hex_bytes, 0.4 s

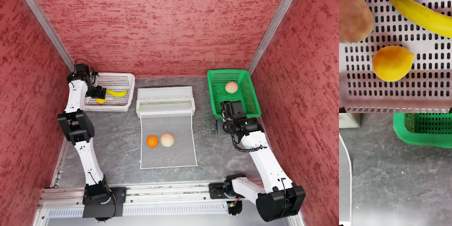R 259 766 389, -2 89 46, 100 -1 6, 90. L -427 835 628, -7 94 34, 99 9 -5, 84. Camera 948, 0 85 52, 100 0 0

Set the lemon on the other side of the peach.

80080080080080080000C83F7CF9E97FE8057FE14A
